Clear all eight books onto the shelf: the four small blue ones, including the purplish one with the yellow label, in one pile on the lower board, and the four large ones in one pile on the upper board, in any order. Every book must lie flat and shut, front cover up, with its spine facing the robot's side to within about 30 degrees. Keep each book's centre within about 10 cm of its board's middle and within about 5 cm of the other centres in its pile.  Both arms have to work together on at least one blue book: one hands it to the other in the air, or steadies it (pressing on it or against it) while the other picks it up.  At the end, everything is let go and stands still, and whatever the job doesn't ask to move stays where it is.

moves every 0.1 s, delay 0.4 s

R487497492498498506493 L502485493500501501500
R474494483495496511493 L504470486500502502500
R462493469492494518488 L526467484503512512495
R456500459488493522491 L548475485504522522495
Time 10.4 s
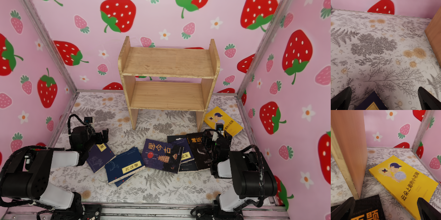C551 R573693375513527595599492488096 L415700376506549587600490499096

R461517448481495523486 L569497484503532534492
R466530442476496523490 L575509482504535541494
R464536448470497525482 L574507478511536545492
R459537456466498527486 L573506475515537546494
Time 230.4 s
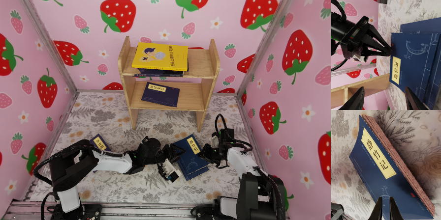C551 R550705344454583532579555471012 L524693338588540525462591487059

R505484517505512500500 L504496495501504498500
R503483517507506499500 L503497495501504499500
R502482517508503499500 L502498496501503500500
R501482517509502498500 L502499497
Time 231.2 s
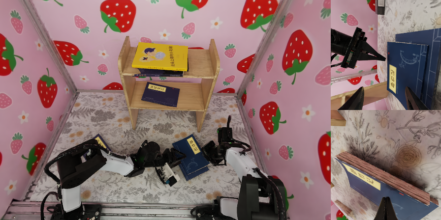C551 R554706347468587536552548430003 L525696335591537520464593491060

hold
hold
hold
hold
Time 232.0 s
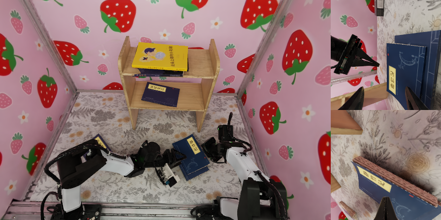C551 R555702350469585542553552433003 L525696334591538519463593491060

L500498501
hold
R493504507500500500496 L496504512500503499500
R487507515 L492509524500507499500
R486517518 L491519526500507500500
R490522519 L489531524499505501500
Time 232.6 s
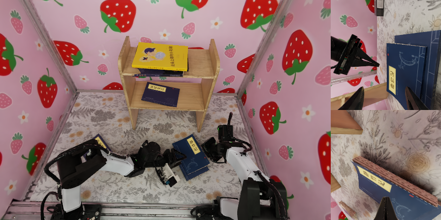C551 R555702350469585542553552433003 L526696334591538519463593491060

R496522515 L494533507499505501500
R499521509 L498527498500504499500
R501519504 L501517498501503498500
R502516502 L500512499501502497500
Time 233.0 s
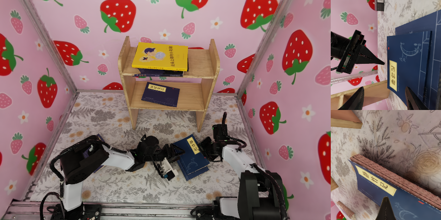C551 R551706353468586540554551433000 L524698342591537517464593492060

R501513502 L499511499
R501512500 L498512499
R501510499 L498510498
R501510498 L498509498
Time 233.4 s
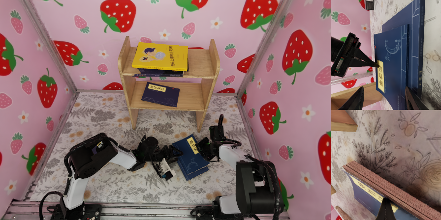C551 R550711356469585542553552433000 L523706343591538514462592492060

R502508497 L497508498
R501508497 L497509498
R501507496 L496509498
R502507496 L497510498
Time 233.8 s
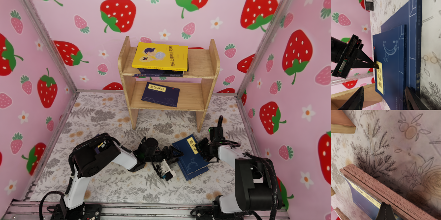C551 R550713357469585543553553434000 L524707343592537514464593493060

R502507496 L497509498
R501507496 L497506498
R501504497 L497503499
R501502499 L497503500
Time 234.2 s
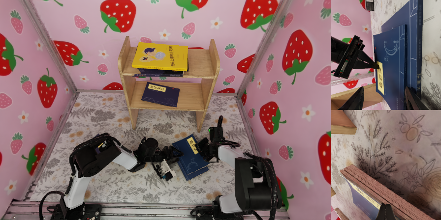C551 R550714357469584544553554434000 L524708343592536513464593493060

L497503500
L498503500
L498503501
L498503501
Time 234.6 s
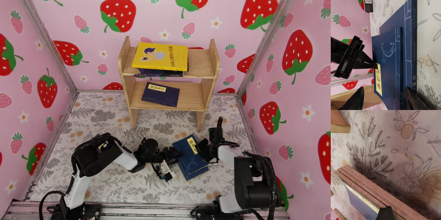C551 R550715356469585542553553433000 L524709342593536512465593493060

L498503501
L498503500
L499503500
L499503500
L499503500
L499502500
L499503500
L499504500
R501501499 L499505500
R504501500 L499505500
R506502502 L499505500
R509502503 L499505500
R511502504 L499505500
R514503505 L499505500
R514503504 L499505500
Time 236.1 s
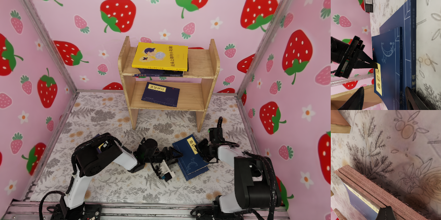C551 R550715356469585543553553433000 L523709342593536512465593493060

R513504503499499497500 L499505500
R513505502498499497500 L499505500
R510506500498499497500 L499503500
R508505499498499497500 L499502500
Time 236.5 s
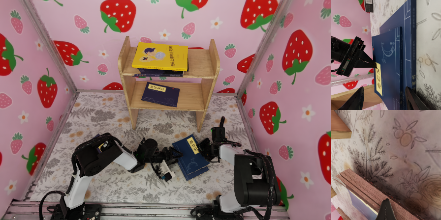C551 R552715358467584543551555434000 L523709342593535512465594494060

R504503498499499497500 L499497499
R502501498 L499492499
R502500498 L498493499
R501500498 L499492499
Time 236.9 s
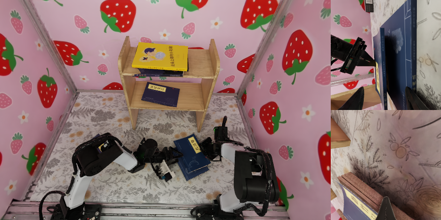C551 R555716359467584543551554433000 L523709342593535512465594494060

L499493499
L499493500
L499493500
L499493500
